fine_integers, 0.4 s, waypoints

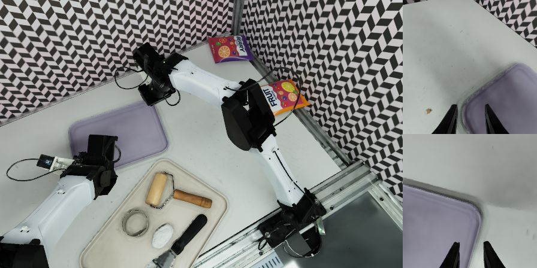R 539 -112 79, 41 20 -89, 16 -98 -15, 27. L 412 192 86, 63 50 -60, 72 -67 20, 32. Camera -3 -5 804, 42 -23 -88, -48 -87 -1
53919,-11177,7872,-28814,-1896,-6534,2746,41219,19166,8593,-23751,-11832,-13033,3227

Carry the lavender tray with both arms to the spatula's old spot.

56383,-11228,8870,-27474,-2705,-7964,2876,40588,19410,7901,-22503,-13803,-11531,3170
